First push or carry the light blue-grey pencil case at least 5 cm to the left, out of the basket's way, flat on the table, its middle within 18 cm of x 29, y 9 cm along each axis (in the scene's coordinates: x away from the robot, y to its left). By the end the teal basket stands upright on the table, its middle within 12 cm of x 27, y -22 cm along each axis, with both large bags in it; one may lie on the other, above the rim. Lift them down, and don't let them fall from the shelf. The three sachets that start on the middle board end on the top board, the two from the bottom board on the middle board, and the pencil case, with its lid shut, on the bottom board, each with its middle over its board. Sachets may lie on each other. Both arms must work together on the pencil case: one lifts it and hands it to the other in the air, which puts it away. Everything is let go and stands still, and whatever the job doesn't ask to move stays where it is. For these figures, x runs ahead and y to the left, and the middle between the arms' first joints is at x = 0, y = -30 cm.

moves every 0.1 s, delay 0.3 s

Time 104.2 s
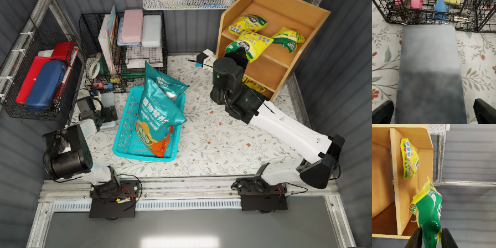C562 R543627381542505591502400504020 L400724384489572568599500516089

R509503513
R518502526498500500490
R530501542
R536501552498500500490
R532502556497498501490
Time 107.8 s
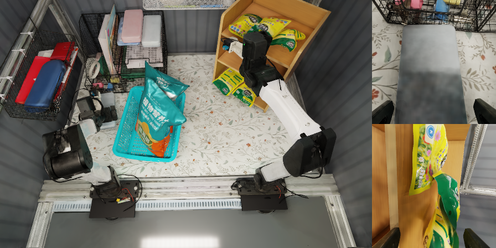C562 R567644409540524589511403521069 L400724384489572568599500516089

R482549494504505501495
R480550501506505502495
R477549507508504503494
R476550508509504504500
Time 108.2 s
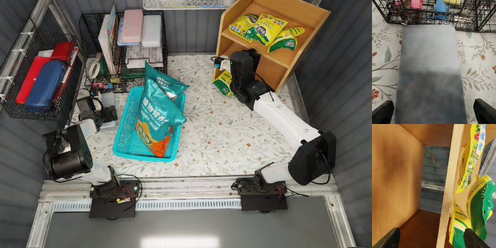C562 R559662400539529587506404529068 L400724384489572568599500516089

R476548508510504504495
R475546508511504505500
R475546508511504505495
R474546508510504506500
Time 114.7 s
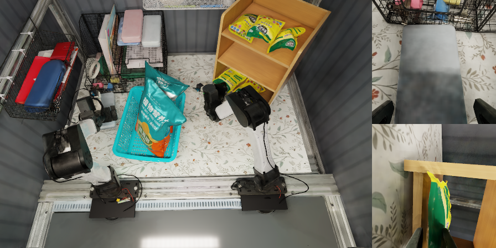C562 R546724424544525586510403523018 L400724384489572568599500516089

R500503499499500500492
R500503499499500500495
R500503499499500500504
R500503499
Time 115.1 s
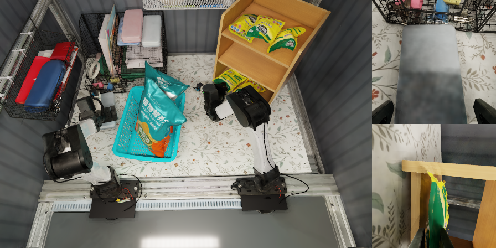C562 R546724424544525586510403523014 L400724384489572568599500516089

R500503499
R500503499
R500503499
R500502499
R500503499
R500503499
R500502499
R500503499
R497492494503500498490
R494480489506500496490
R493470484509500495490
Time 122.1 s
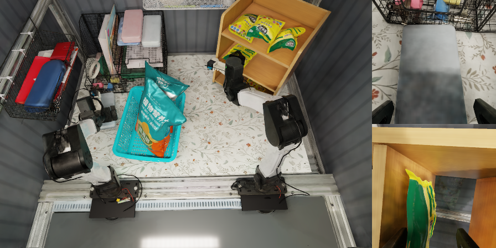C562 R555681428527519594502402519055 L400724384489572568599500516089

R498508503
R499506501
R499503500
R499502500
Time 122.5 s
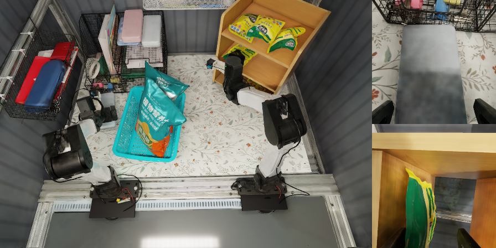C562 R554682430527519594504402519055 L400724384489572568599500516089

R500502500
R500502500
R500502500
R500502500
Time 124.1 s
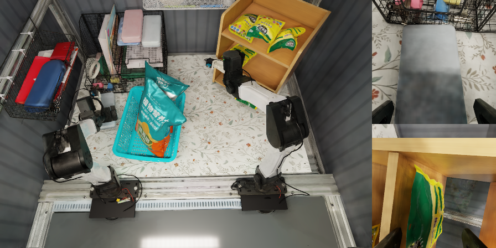C562 R553682426526534591508406533066 L400724384489572568599500516089

R500507452513506499500
R512515457513511500500
R522523462512515501500
R529530466510518502493
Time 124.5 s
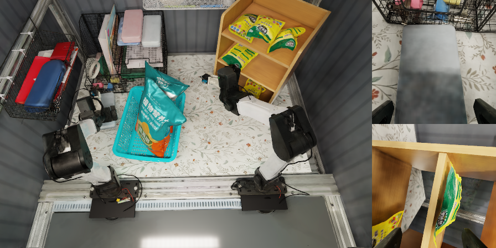C562 R548691409525533591503406533066 L400724384489572568599500516089

R531537466509519502493
R529542467508519502492
R529544466507519502500
R524534473508516503500
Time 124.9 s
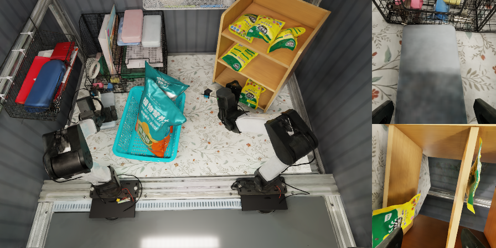C562 R554701399535528589504404528061 L400724384489572568599500516089

R520526479509513503500
R514519488509509503500
R510518494508506503500
R507509496506504503500
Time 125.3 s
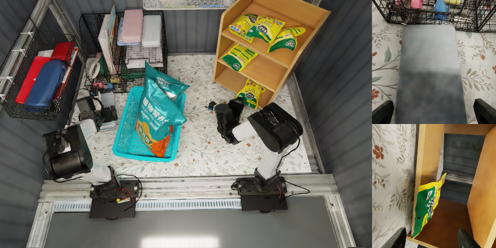C562 R562718389550527583507404527056 L400724384489572568599500516089

R506501496505503502500
R505494495505503502500
R505496494503502501500
R505498494502502500500
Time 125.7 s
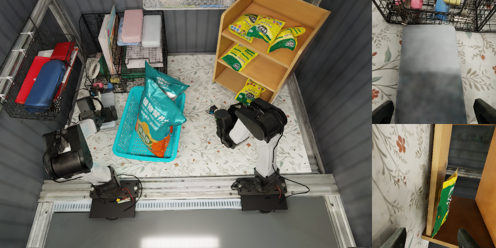C562 R562724389551524582509403523056 L400724384489572568599500516089

R506499493
R505499494
R504499496
R502499498
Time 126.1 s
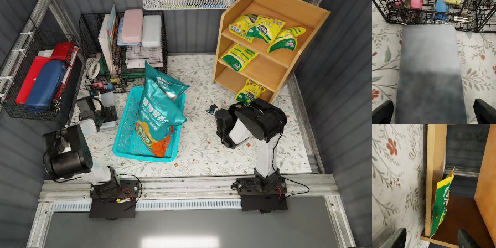C562 R563723389552523582511403520056 L400724384489572568599500516089

hold
hold
hold
hold
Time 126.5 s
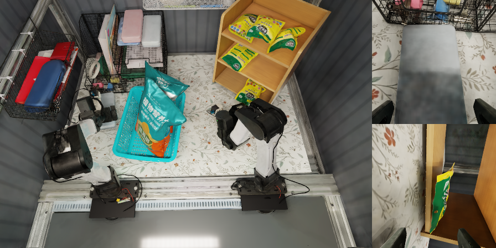C562 R564723387553522582511403520056 L400724384489572568599500516089

R501503503
R503507505
R504510507500500499500
R506513509
R504509512
R503507513
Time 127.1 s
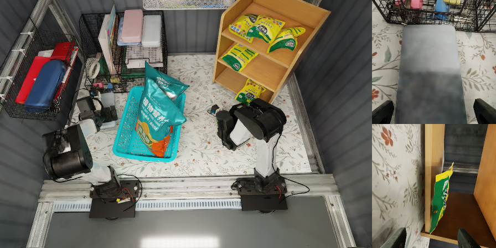C562 R564724388553522582511402519056 L400724384489572568599500516089

R504508513497498499500
R504508513496497499500
R503508514496497498500
R503509514496497498500
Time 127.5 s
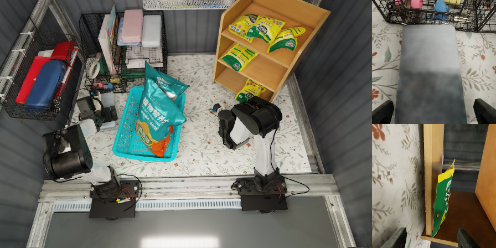C562 R567724390555520581512402516055 L400724384489572568599500516089

R502508514496497498500
R503508513496497499500
R503508513496496499500
R503508514496496498500
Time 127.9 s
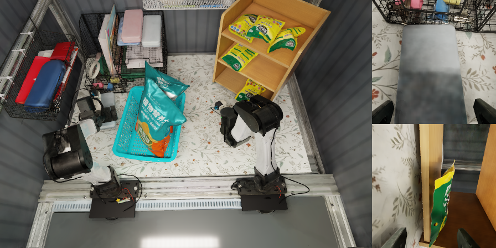C562 R569725393556520580512402516055 L400724384489572568599500516089

R503508514496497498500
R502508514496497498500
R503507514496497498500
R503506513496497498500
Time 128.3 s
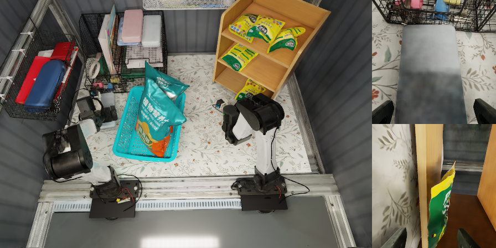C562 R571725396556520581512402516055 L400724384489572568599500516089

R503504513496497498500
R502502513496497498500
R500502511496496498500
R498502508497496499500
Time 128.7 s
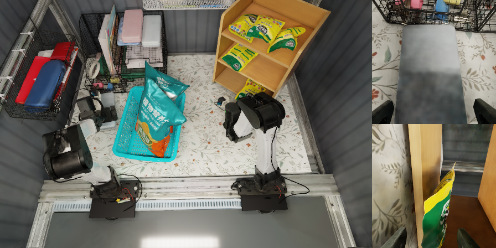C562 R573724399556520581512402516055 L400724384489572568599500516089

R497502506497497499500
R497502505498497499500
R497501505498498499500
R497501505498498499500
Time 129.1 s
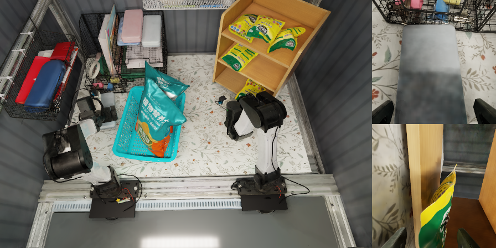C562 R574725401555521581512402518055 L400724384489572568599500516089

R498501505
R499501503
hold
hold
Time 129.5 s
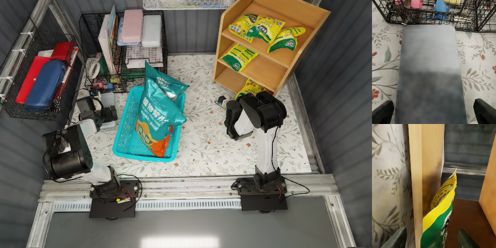C562 R573725402554522581511402519055 L400724384489572568599500516089

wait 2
R501499501500500500493
R502498502500500500493
R502497502500500500489
R500495502501500501493
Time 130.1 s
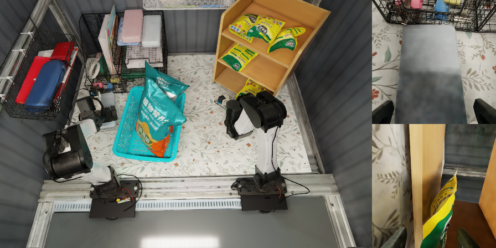C562 R573725402554522581511403520054 L400724384489572568599500516089

R499493502502500501486
R499493502502500501489
R499494501502500501486
R499495501502500501490
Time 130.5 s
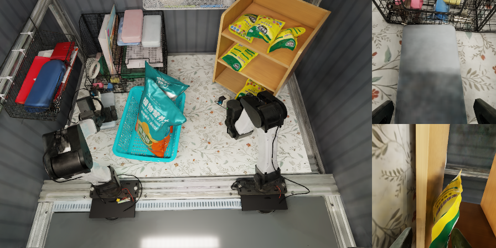C562 R574726402554523581510403522038 L400724384489572568599500516089

R499495501502500501489
R499498500501500501490
R500500499501500500471
R500502498500500500472
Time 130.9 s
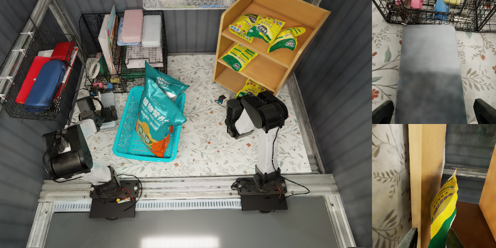C562 R574724403554523581510403521030 L400724384489572568599500516089

R500504498499500500475
R500507497497500499476
R500507497497500499476
R500507497
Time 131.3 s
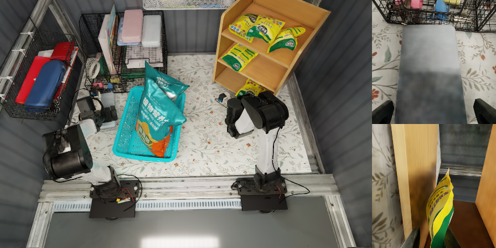C562 R574722403554520582511402517025 L400724384489572568599500516089

R500507497
R501507497
R501507497
R501506498
R501506498
R501506498
R500506498
R500505498
R501505498
R501505498
R501505498
R500505498
R501505498
R500505498
R501505498
R500505498
R501505498
R495496490501500498490
R489487483503500497490
R480480472505497496490
R473473466507495497490
R465468459510492499490
R459464456511489500490
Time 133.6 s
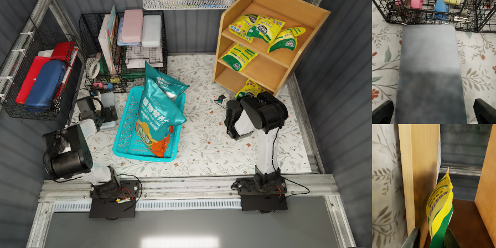C562 R572723398554520581507402519025 L400724384489572568599500516089

R455457456513488502490
R454448458515489505490
R463427474518495508490
R474406488521503512478
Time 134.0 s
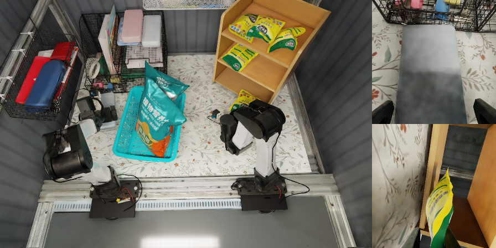C562 R563722383548520586497403524025 L400724384489572568599500516089

R489392501522510515480
R496390506519513513480
R497394507515512510480
R498397506512512508490
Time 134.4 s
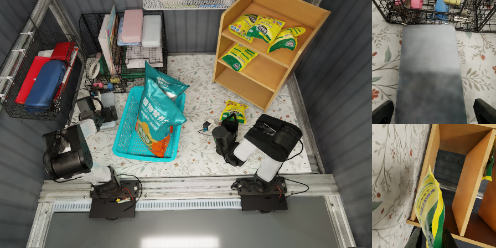C562 R551711372535516592489403521021 L400724384489572568599500516089

R500420503511509508490
R502441500511507509490
R504459497512505510490
R502461498513504512490
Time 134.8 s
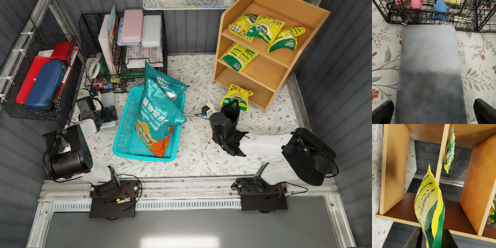C562 R549688375543511590492402516021 L400724384489572568599500516089

R501458499515504515490
R501458499516504517490
R501459500516504517490
R499464502515503516490
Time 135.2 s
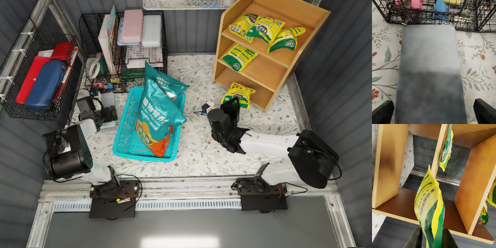C562 R550686374545511589486403520021 L400724384489572568599500516089

R497472503512502514490
R497482503509500512490
R497488502507499510490
R497492502506499508490
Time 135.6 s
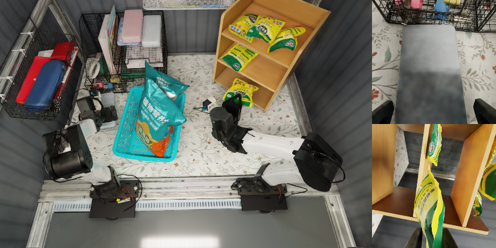C562 R551678374548507588492401513021 L400724384489572568599500516089

R497495502505499507490
R497497502504499505490
R498500501502499503490
R498502501
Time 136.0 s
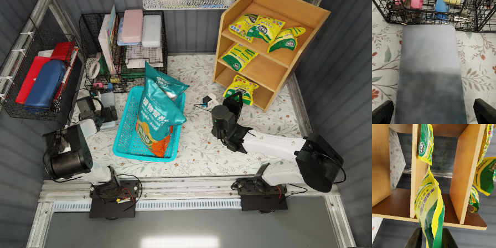C562 R551676374547506588497400509021 L400724384489572568599500516089

R498504501
R499504501
R499504501
R499504501
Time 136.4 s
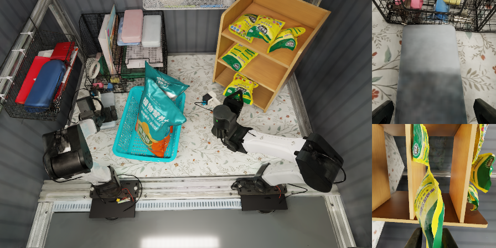C562 R550674374547505588501400505021 L400724384489572568599500516089

R499504500
R500504500
R500503500
R500503500
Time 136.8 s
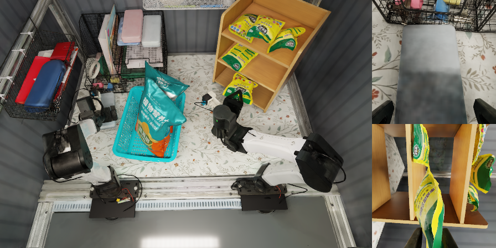C562 R550674374547505588501400505021 L400724384489572568599500516089

R501503499
R501502499
hold
hold
hold
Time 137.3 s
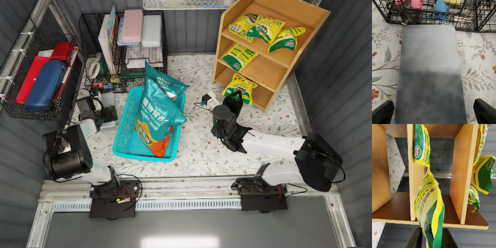C562 R550675374546506588501400506021 L400724384489572568599500516089

R512500513499502500490
R523499527499503500490
R537499543498505501490
R542497553498504502490
R539492554
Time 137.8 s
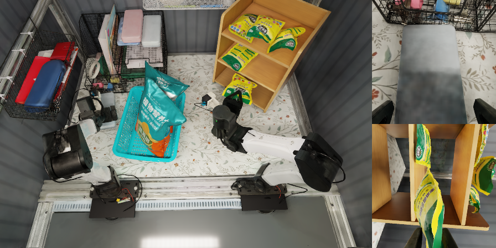C562 R551676376547506588501400507021 L400724384489572568599500516089

R535489552500497503490
R534489548500495503490
R535490546499495503490
R531495540498494502490
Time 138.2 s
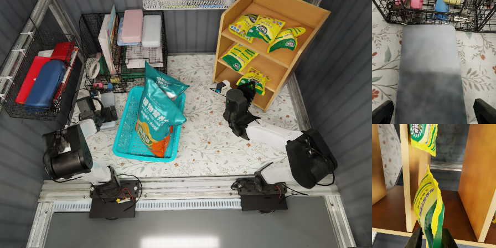C562 R568678390555511583502401511021 L400724384489572568599500516089

R525500535497494502490
R513510525496494502490
R505518519494495503490
R500518512494496502540
